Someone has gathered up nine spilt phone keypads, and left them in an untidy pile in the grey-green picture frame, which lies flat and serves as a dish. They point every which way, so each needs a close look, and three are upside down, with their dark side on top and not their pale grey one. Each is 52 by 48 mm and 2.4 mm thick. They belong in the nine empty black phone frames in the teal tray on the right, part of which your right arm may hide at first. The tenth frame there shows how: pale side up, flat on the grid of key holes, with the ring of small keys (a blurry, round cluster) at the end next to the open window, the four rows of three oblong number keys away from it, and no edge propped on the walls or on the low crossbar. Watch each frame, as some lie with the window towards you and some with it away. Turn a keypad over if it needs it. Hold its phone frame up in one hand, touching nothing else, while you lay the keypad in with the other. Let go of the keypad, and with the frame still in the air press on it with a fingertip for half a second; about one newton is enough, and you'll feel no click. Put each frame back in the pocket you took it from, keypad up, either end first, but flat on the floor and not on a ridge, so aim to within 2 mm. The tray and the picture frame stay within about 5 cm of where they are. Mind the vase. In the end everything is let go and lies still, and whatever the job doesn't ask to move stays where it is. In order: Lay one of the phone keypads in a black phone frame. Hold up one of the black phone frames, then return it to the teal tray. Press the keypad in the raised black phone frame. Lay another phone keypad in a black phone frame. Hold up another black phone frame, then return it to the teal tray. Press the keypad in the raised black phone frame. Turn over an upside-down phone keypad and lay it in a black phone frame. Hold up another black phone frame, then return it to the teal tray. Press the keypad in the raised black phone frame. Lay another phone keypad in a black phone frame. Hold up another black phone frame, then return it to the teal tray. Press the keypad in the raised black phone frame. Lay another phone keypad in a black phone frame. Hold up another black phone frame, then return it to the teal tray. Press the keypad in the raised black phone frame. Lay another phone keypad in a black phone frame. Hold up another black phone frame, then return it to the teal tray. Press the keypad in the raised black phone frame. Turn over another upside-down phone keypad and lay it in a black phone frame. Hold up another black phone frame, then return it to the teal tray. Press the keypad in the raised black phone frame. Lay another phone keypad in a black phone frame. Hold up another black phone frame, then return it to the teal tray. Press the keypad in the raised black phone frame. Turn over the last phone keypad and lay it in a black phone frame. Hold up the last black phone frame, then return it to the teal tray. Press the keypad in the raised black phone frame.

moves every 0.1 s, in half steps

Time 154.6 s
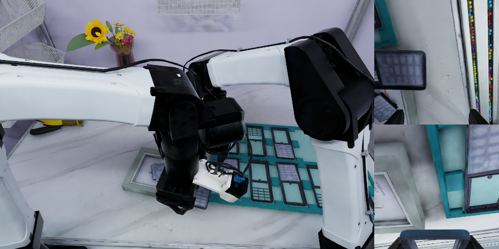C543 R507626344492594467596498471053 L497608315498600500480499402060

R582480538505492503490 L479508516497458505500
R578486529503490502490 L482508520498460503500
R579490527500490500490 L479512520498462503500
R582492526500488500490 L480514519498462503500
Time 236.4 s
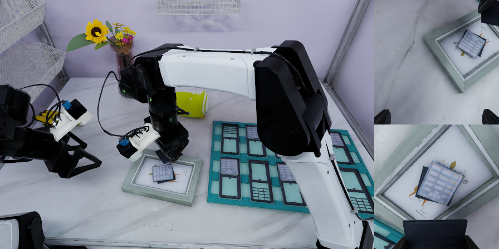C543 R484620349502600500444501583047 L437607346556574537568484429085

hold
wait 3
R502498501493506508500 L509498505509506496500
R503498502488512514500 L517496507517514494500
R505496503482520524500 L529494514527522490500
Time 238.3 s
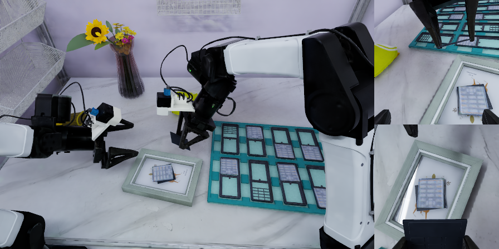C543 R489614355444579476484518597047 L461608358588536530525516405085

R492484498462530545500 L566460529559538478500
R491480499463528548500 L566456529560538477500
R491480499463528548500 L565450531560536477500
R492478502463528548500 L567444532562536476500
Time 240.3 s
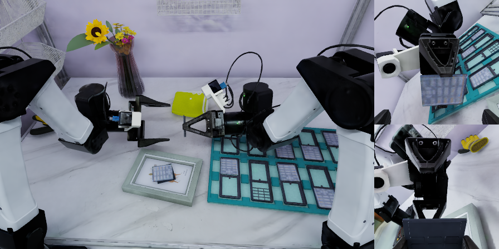C543 R491604364400507502506571571047 L482602365600503498496565424085

R496484500495508516500
R495490497500504512500
R497504494499502506500
R498514492
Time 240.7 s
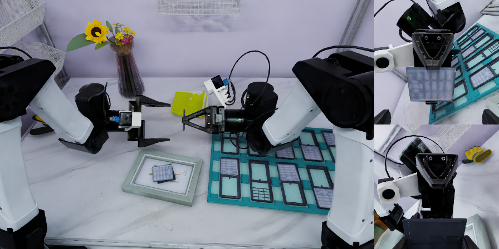C543 R491600365400501504503570571047 L482602365600503497496566425085

R498520492
R498522492
R499514495
R499504497
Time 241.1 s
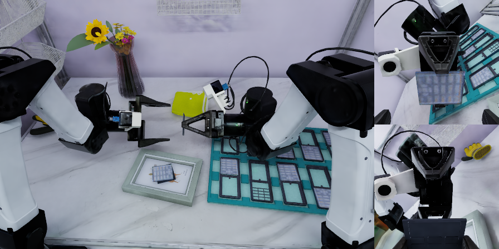C543 R491603364400501504503572570047 L482602365600503497496566425085

hold
hold
hold
hold
L514502499
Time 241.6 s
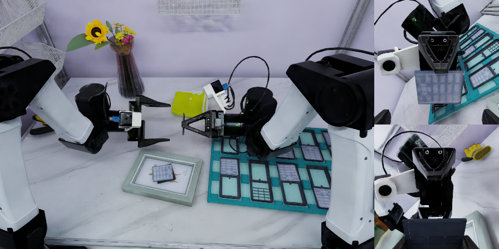C543 R491602364400501504503571570047 L482602365600503497496565424085

L527504497497498501500
L533504498
L522504501
L517504507
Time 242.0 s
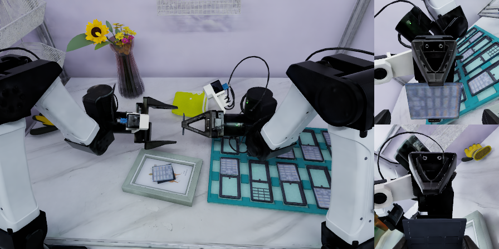C543 R491602364400501504503571570047 L487602363600504496494565424085

L514504508496496502500
L518502505
L519502504
L512502503
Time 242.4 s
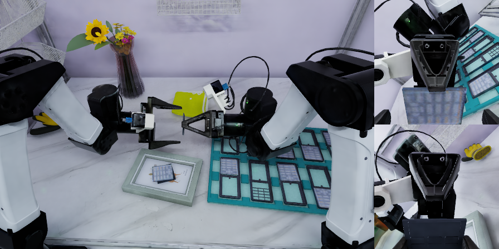C543 R491603364400501504503572570047 L489603364600505496494564423085

L512502503
L512504503497496501500
L510502503
L505502503
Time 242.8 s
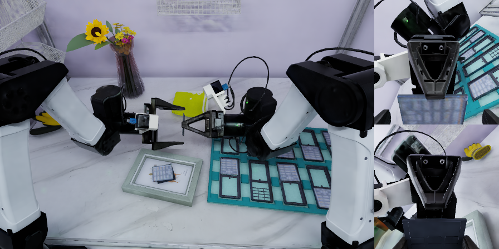C543 R491603364400501504504572570047 L491603363600505497494564423085

L501500505
L500500504
L500500504
hold
hold
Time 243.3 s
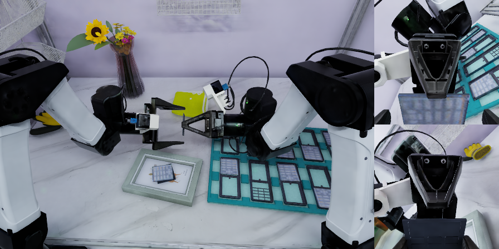C543 R491603364400501504504572570047 L491603364600505497495563423085

hold
hold
hold
L500498500500500500462
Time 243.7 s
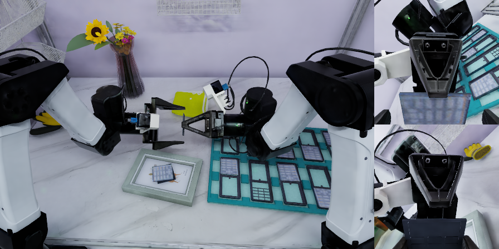C543 R491603364400501504504572570047 L491603364600505498495563422076

L500498500500500500462
L500498500502500501480
hold
hold
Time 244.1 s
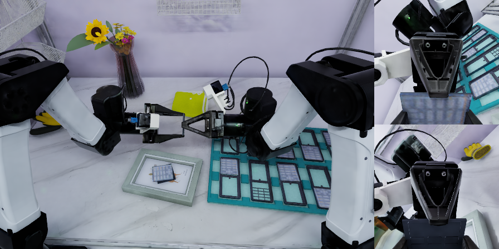C543 R491603364400501504504572570047 L491603364600505498495563422051

hold
L500498500500500500506
hold
hold
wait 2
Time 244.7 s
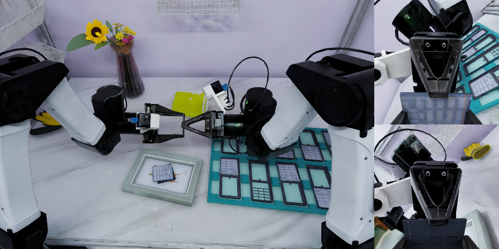C543 R491603364400501504504572569047 L491604364600505498495563422051

R500498500500498500524
R500498500500498500524
R499498502500500500514
L498494499
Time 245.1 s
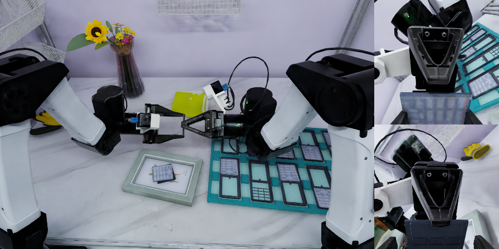C543 R491603364400501504504572569069 L491604364600506498495562422051

L498494499
L498494499
R503498502 L498494499
R508498502 L498494499
R530500501 L494496499
R549502498 L488498500
R553506496493502489500 L482502495498498511500
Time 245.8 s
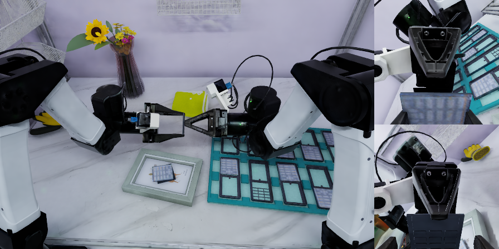C543 R494602364400501505504572570069 L491603364600506498495563423051

R546510492486504480500 L476506489495496525500
R538514485478504469500 L473510475491492536500
R541532484469506461500 L474528464485488547500
R547554486459510456500 L478552455477486556500
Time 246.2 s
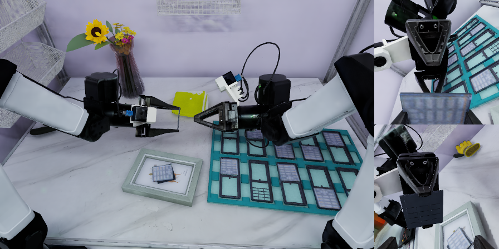C543 R500598364401513508515572568069 L488597361598518503491565424051

R557564489453514453500 L480564447471484562500
R558570483451514449500 L484562443472486565500
R560568477451514449500 L483556442475486564500
R560562472454512448500 L482552443477484565500
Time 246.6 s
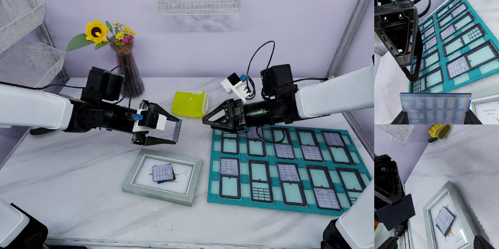C543 R507604365407536511536577553069 L488600353590544507480555419051

R562558469455512449500 L480550442477482565500
R562554469457512450500 L480546442477482565500
R562550469457512450500 L476540445478480563500
R562548469457514450500 L475536447478478563500
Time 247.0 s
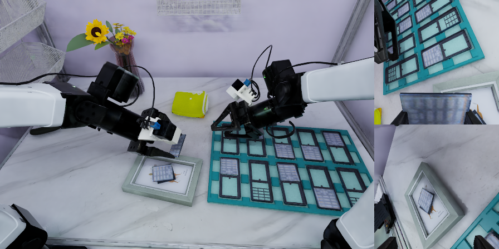C543 R514610363419558509557573538069 L489602345574567509471543414051

R564546470459514451500 L474534446479478564500
R564548470456514452500 L473532447479476564500
R565550471456514452500 L473530447482476563500
R565552471454516451500 L470534448481476565500
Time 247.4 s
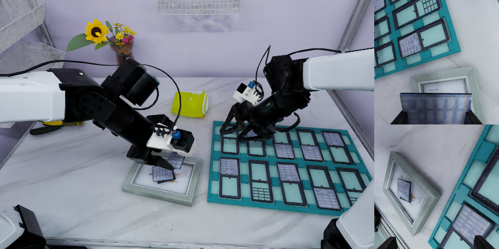C543 R522614362435575505574563525069 L490602336553584509467531411051

R565554468454516451500 L470538448480476567500
R566552466453518450500 L467538449480474567500
R564550465453518450500 L466534446482474568500
R564550465453520450500 L466530451484476564500
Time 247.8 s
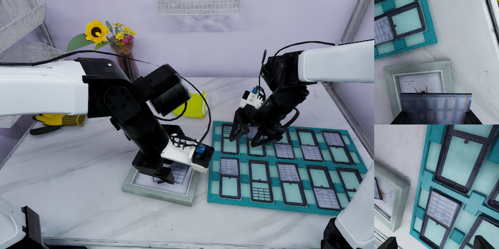C543 R530620361453588497588547512069 L491604328528596507468516407051

R562548464454520451500 L465528457485476563500
R549538466461516464500 L465524473487482546500
R542534467464514466500 L465520477489484542500
R540532467466514467500 L467518481490486538500
